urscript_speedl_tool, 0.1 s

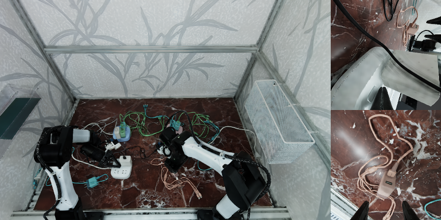R 43 811 325, -10 99 -2, 64 8 76, 50. L -242 863 350, 83 47 -29, 45 -88 -13, 0. Camera 902, 0 77 64, 100 0 0

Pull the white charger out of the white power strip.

speedl(in_tool([0.152, 0.007, -0.026, 0.14, 0.53, -0.39]), a=5) # right
rq_move(118) # right
speedl(in_tool([0.000, 0.000, 0.000, 0.00, 0.00, 0.00]), a=5) # left
rq_move(255) # left
